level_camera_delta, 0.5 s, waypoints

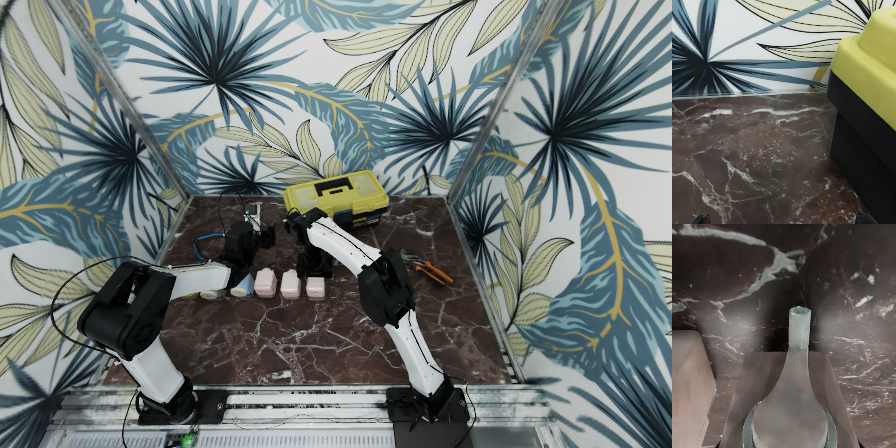R -52 724 353, 1 99 -16, 100 -1 -2, 53. L -237 671 529, 7 34 94, 100 0 -7, 69. Camera 801, 1 78 62, 100 -1 0

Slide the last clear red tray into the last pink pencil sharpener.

R499507506505499502459 L500506502499501501501
